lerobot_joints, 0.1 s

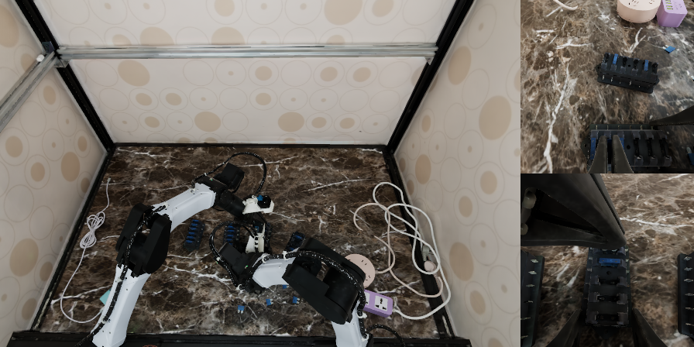R joints 55 111 52 -8 46 56, 313 -74 25, 75 -19 -64, -22 -98 3, 46. L joints -33 140 111 -41 48 62, 379 -87 61, -21 -75 -63, -97 25 2, 4. Camera -100 -74 929, 62 -1 -79, -2 -100 -1
{"right_j1.pos": 55.0, "right_j2.pos": 110.7, "right_j3.pos": 52.3, "right_j4.pos": -7.7, "right_j5.pos": 46.5, "right_j6.pos": 55.9, "right_grip.pos": 49, "left_j1.pos": -32.7, "left_j2.pos": 140.4, "left_j3.pos": 111.3, "left_j4.pos": -41.1, "left_j5.pos": 47.9, "left_j6.pos": 62.4, "left_grip.pos": 4}

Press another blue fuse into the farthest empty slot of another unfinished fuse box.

{"right_j1.pos": 54.8, "right_j2.pos": 110.7, "right_j3.pos": 52.3, "right_j4.pos": -7.6, "right_j5.pos": 46.5, "right_j6.pos": 56.0, "right_grip.pos": 42, "left_j1.pos": -32.6, "left_j2.pos": 142.8, "left_j3.pos": 111.5, "left_j4.pos": -41.5, "left_j5.pos": 46.8, "left_j6.pos": 62.4, "left_grip.pos": 0}
